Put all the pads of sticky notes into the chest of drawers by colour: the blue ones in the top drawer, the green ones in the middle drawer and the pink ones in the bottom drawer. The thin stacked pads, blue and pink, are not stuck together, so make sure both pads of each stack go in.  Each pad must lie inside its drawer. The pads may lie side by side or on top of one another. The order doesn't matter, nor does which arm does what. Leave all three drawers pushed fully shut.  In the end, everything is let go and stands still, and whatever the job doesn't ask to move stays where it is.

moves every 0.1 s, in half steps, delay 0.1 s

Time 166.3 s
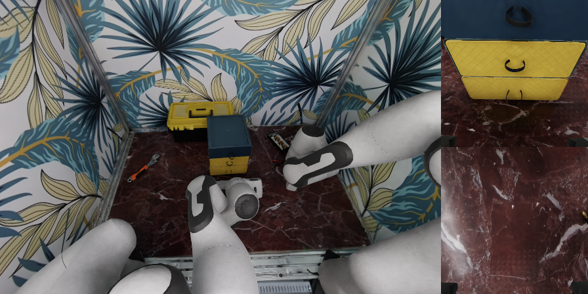C551 R580691362500600500527500596077e604553290 L517685352493574567600500510076e486584236

hold
hold
hold
hold
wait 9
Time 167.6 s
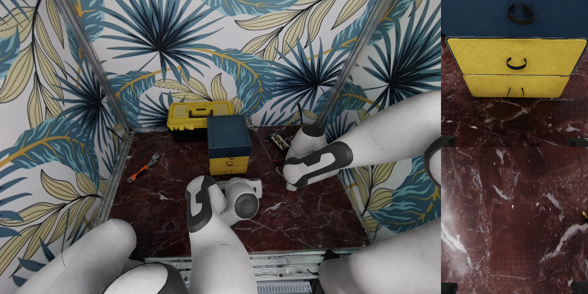C551 R580691362500600500527500596077e604553290 L516685351493575566600501510076e485583236

hold
hold
hold
hold
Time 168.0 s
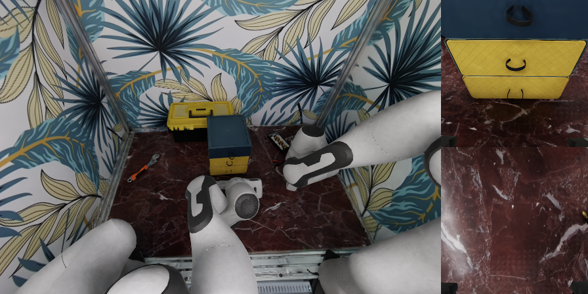C551 R580691362500600500527500596077e604553290 L516685351493574567600501509076e485583236

hold
hold
hold
hold
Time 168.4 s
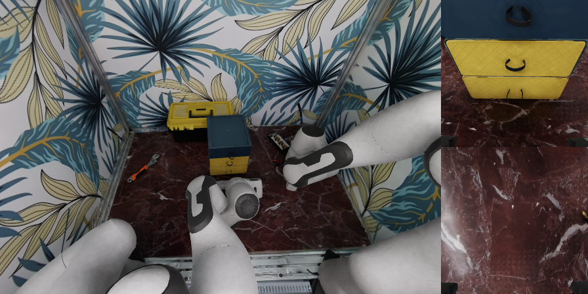C551 R580691362500600500527500596077e604553290 L517685351493574567600501509076e485583236

done
